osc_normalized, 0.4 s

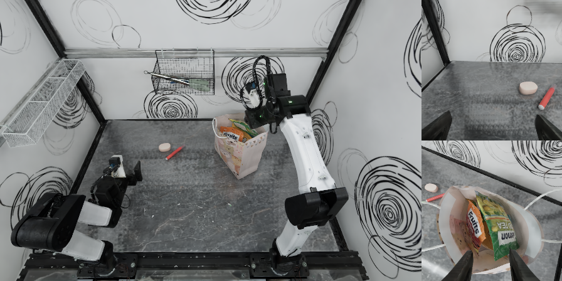R 422 -216 341, 61 24 -76, 42 -91 5, 40. L 357 292 134, 99 2 -14, 2 -100 0, 93. Camera -128 -61 879, 64 0 -77, -1 -100 0

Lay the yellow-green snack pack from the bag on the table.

[0.097, 0.104, -0.118, -0.420, 0.032, 0.100, 0.15, 0.000, 0.000, 0.000, 0.000, 0.000, 0.000, -1.00]
